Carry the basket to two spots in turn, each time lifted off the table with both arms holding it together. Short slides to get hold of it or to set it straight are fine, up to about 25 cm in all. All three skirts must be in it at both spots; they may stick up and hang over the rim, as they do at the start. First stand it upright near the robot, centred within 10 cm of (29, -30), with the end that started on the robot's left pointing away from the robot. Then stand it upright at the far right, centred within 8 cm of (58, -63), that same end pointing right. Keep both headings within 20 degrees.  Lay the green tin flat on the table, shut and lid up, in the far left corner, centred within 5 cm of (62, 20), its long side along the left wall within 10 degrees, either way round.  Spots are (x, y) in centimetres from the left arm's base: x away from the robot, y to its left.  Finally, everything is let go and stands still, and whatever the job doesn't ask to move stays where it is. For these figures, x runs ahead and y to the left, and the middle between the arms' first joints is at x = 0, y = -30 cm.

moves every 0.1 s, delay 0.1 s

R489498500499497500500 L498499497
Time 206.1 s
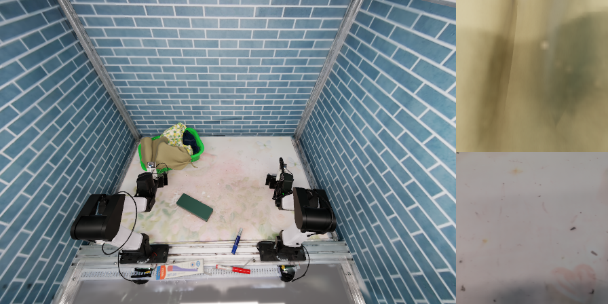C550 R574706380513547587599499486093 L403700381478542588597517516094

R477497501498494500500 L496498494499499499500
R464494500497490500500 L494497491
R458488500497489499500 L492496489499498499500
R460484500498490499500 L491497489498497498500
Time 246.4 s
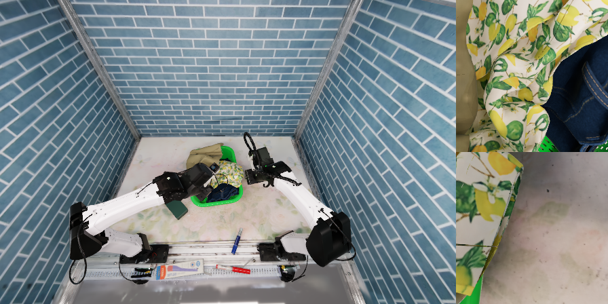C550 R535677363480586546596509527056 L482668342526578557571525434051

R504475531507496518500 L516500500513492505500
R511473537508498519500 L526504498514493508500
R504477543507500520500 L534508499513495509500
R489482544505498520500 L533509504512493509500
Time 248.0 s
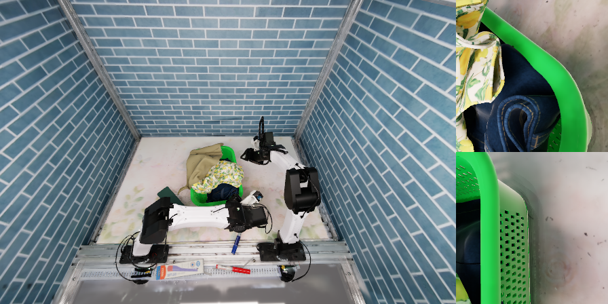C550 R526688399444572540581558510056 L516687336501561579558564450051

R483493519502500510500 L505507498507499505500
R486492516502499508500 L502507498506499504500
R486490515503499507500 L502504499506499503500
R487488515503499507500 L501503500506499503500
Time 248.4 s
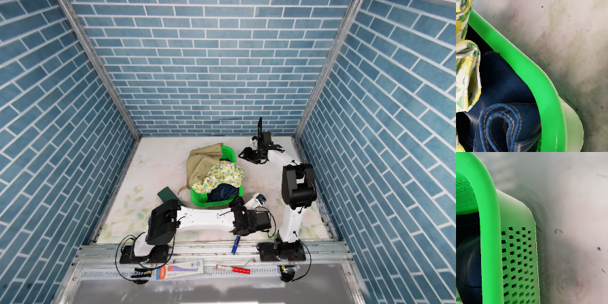C550 R525691401441571539579561507056 L518690335500559581556567452051

R487489514503499507500 L502503500506499503500
R487491513503499507500 L503504499506499503500
R488491512503499507500 L502504499505499503500
R489489510503499506500 L499503500505499503500
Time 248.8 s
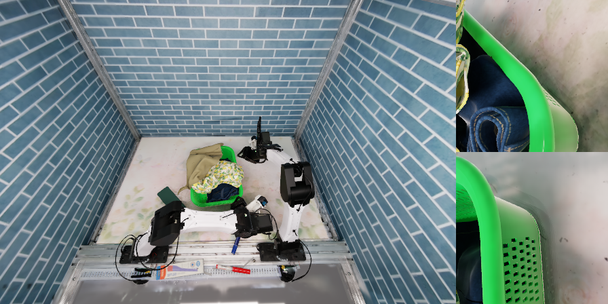C550 R523693403440570539577564505056 L520691334499557582555569453051

R490486509504499505500 L497500501504498502500
R491485509504498504500 L496499502504498502500
R491484509505498504500 L496499502504498502500
R492485508505498504500 L496500502504499503500
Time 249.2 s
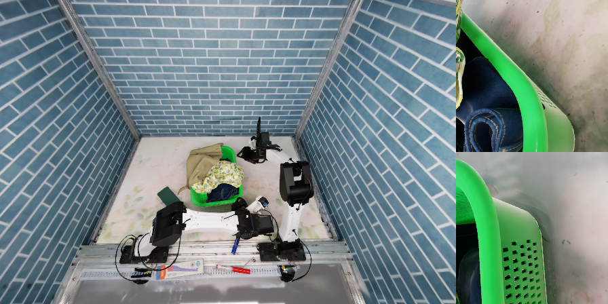C550 R522692404439569539576565505056 L520691334499556583556569454051

R493489505503498503500 L496501501503499503500
R496493503502499502500 L497501501503499502500
R498495502 L498500500
hold
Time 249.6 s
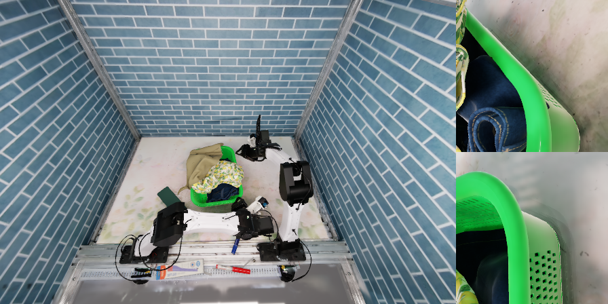C550 R521689406436566540574567508056 L519691335498554584555571456051

hold
hold
hold
hold
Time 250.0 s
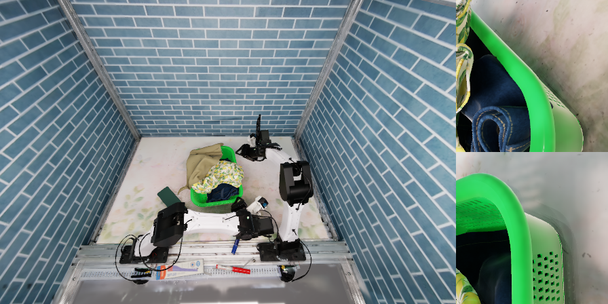C550 R520689406436566540574567508056 L519691335497553585555572457051

R495505504 L500505507
R489510507 L501510513
R482516512 L500516521
R480518514 L499521526
R484515515 L498521527498500502500
R489511514 L500518523
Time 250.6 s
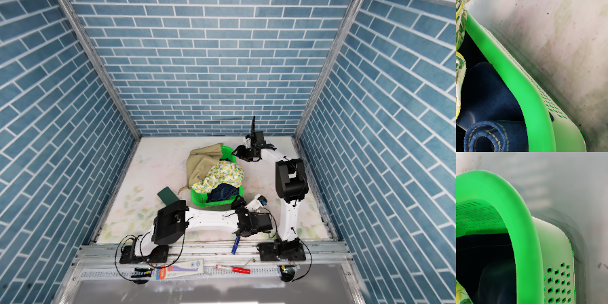C550 R513695408434566537573568509056 L519695341496553585555572458051

R493508514502502498500 L502516517
R495507513502502498500 L502515513498501500500
R496507511502502498500 L501515511
R497507508 L500514509
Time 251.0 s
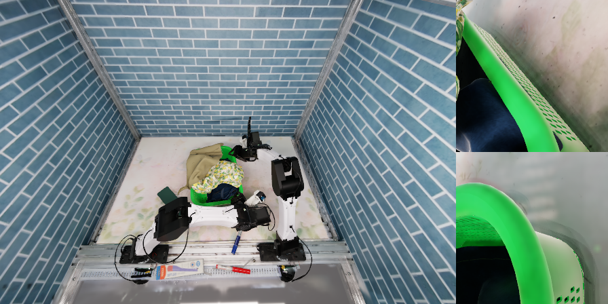C550 R510697410434565538573568510056 L519697345496552585555572459051

R497506507 L499513509497501500500
R497506508 L499513509497501500500
R497506508 L499514510497501500500
R498506508 L498514509497502501500
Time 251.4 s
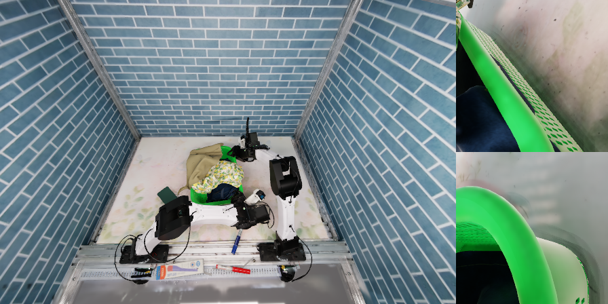C550 R508698411434565538573568510056 L519698347496551586555572459051

R500505506 L499513506497502501500
R502503506 L500511504497502501500
R503502505 L501509502497502500500
R503502505 L500509502497501500500
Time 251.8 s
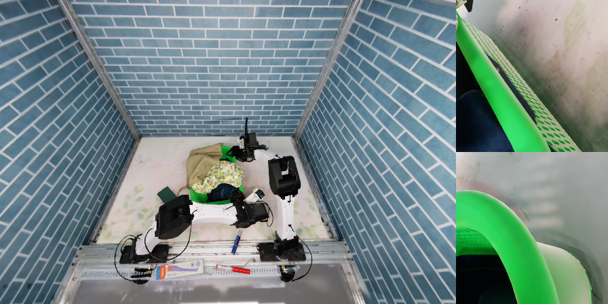C550 R507699411434565538573568510056 L519699348496551586555573459051

R503503505 L500509502496501500500
R503503505 L499509502496501500500
R503502504 L499508502497501500500
R502502502 L499506501
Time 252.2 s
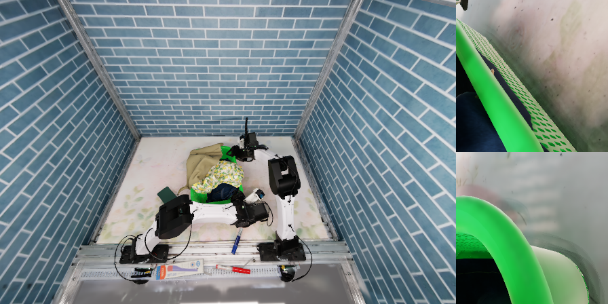C550 R507699412436566539574567509056 L518701349496553585554572457051

L501503500
hold
hold
hold
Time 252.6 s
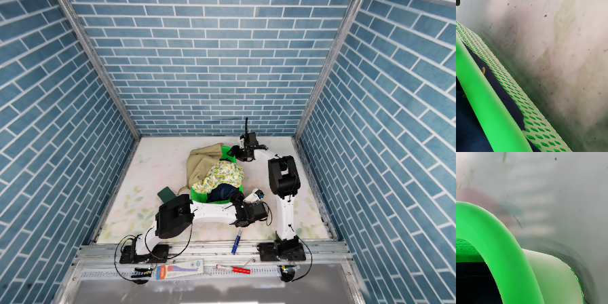C550 R508700413436566540574566509056 L519701349497554584554571456051

hold
hold
R500500499499500501460 L499499500500500500460
R500500499499500501460 L499499500500500500460
R500500499499500500461 L500499500500500500467
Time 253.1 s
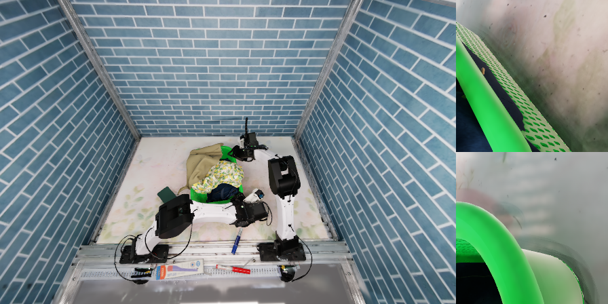C550 R508700413437566540575566509016 L518701350496552585556572458018

R500500499500499500482 L501502497498501501483
R499499499499500501486 L501502496498501501483
R499499499499500501486 L501502497498501501483
R499499499499500501486 L501502497
R499492499 L501496497498502502490
R499486499499500502490 L501489497498502503490
R499473499499500504490 L501477496498501504490
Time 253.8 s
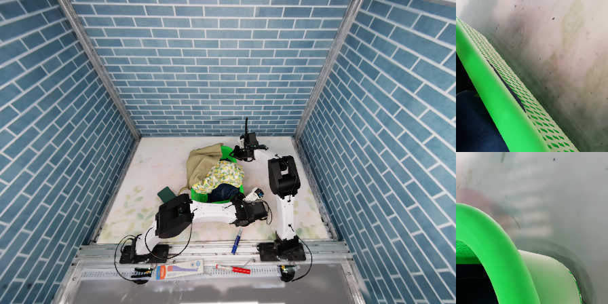C550 R508700413437566540575566510014 L518700350497553585556571458017

R499461499499500505490 L500465497498502506490
R503445500499502507490 L500451497499503509490
R505430502501503510490 L498441498501505511490
R516428504503508510490 L498443499504510512490
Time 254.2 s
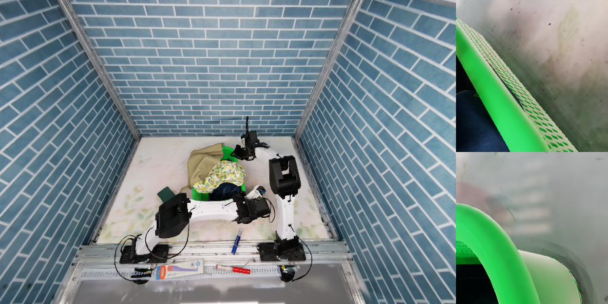C550 R510697412437569535575566505014 L521694349497559581557567453017

R526428505506513509490 L498449500506514511490
R526434504507513508490 L497456500507515510490
R532444501506516507490 L499463499507518509490
R538454500506517507490 L501472500506519508490
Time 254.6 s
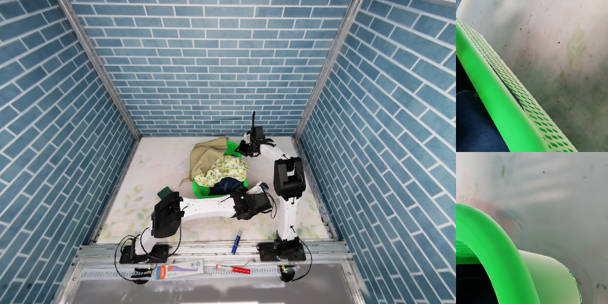C550 R518688413440568543574567499014 L522686349504558581551569448017

R534461500505516507490 L501478500506518508490
R537462501506517506490 L503479501506519508490
R539459503507518506490 L502478503507520508490
R532458502508516506490 L501477502507518508490
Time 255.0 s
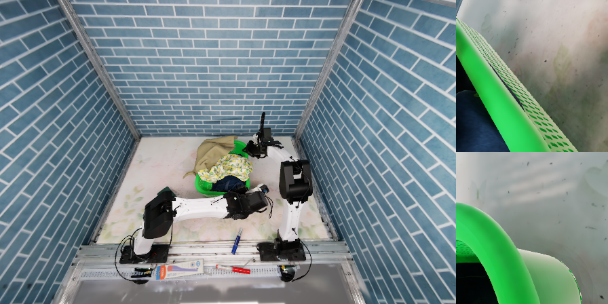C550 R530690412447569550574566486014 L524686349518559579543568440017

R535456502508518506490 L501476504508520508490
R538457501509519506490 L501477506508521508490
R530458501509516505490 L500478505508518507490
R534458501509518505490 L501478507508520507490
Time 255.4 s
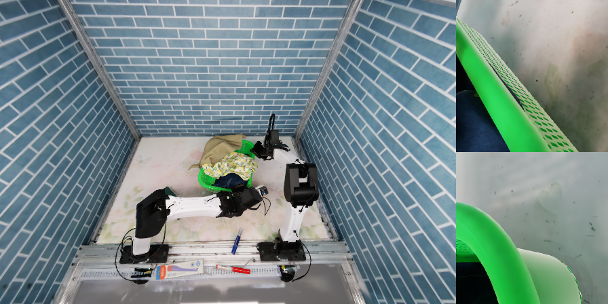C550 R542689411456569557571566474014 L525686350530559575533567434017

R537457501510519504490 L501479510509521506490
R529459501510516505490 L499479508509518507490
R531458500510517504490 L501479510509519506490
R534457500511519503490 L500479512510521506490
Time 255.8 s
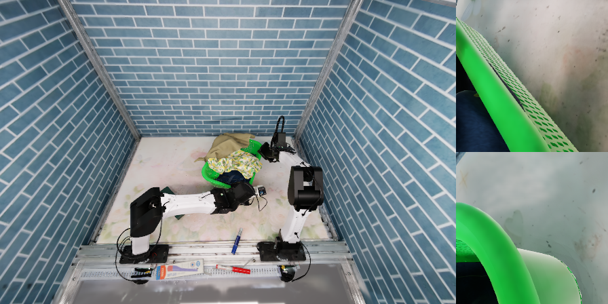C550 R553689410467570563566565462014 L527685352543559569522567429017

R541458498511522503490 L500480515510524505490
R543457497512524502490 L501479518511526505490
R542455498512524502490 L502479521511526504490
R541455498513524501490 L502479523511526503490
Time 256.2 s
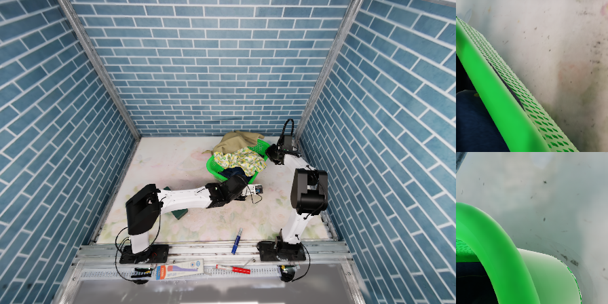C550 R565690408480571568557564449014 L527686356555560559508566425017

R540455499513524501490 L502479526512526503490
R538455498514523500490 L503480527512526502490
R538454499515523499490 L507479530513527501490
R540453500515524498490 L510479532513527500490
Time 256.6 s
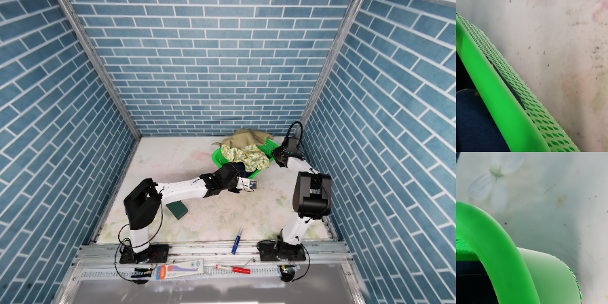C550 R575690405496573569545563436014 L526686363567560544492565424017

R538453501515523498490 L511478534513527500490
R535452502516523497490 L511477535514527499490
R533455501516523496490 L511480535514527498490
R532457501516523496490 L512483536513527497490
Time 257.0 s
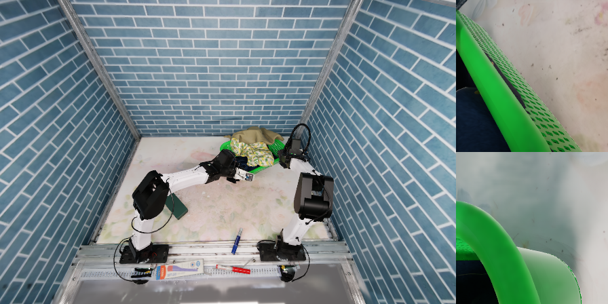C550 R586691402516574566527561425014 L528687375576560525473564428017

R531466503516522495490 L512491536513526496490
R529473505516520494490 L513498536513525495490
R522484508515516494490 L511506528511520495490
R517491512514512495490 L510510521510516495490
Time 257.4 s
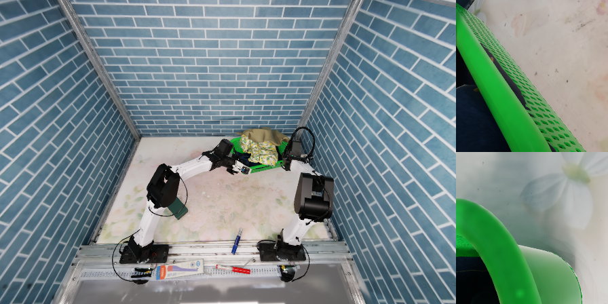C550 R593695398530574561517558421014 L530693385580559511462564434017

R512485517514508496490 L509501511509511495490
R509492515512505496490 L507503504506508495490
R507497512510504496490 L506506498504507496490
R507500510508504496490 L506508495502507496490
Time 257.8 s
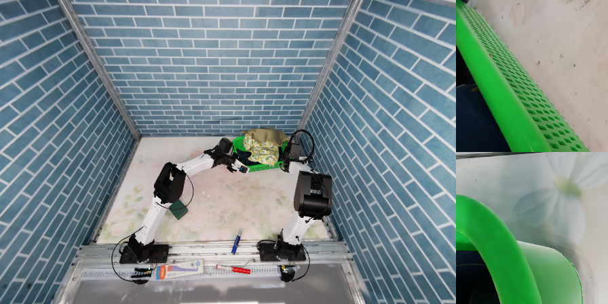C550 R594698401532570563514562423014 L531698390581557511460569439017

R507502508507503496490 L506510493501506496490
R507504506505503496490 L506512490499506496490
R507505503504503496490 L507513489498506496490
R507506502503503495490 L507513488497507497490
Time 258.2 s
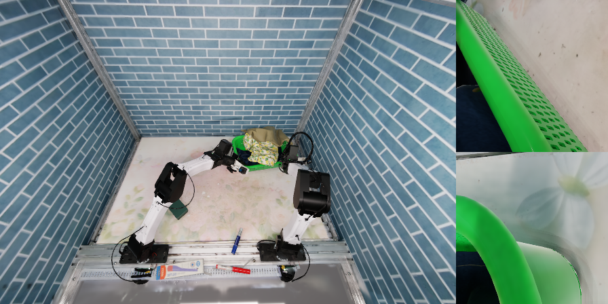C550 R594700403532569565514565425014 L531700391582556513461571441017

R507504500502503495490 L506512486496507497490
R507505499501503495490 L506513485496507497490
R507508499501503496490 L506516485495507498490
R507510498501503496490 L506518485495507498490
